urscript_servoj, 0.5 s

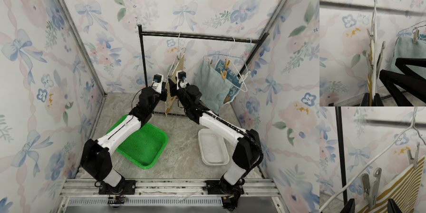R joints 37 100 86 20 16 -5, 472 -8 407, 93 36 10, 36 -93 5, 38. L joints -33 89 77 14 -8 0, 442 47 398, 90 -43 2, -43 -90 1, 4. Camera -119 76 893, 63 -1 -78, 0 -100 1
servoj([0.6429, 1.7480, 1.5055, 0.3573, 0.2726, -0.0844]) # right
rq_move(151) # right
servoj([-0.5726, 1.5531, 1.3408, 0.2434, -0.1319, -0.0023]) # left
rq_move(245) # left

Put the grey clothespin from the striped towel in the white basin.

servoj([0.6433, 1.8154, 1.5684, 0.3870, 0.2798, -0.1010]) # right
rq_move(153) # right
servoj([-0.5726, 1.5531, 1.3423, 0.2413, -0.1319, -0.0023]) # left
rq_move(254) # left
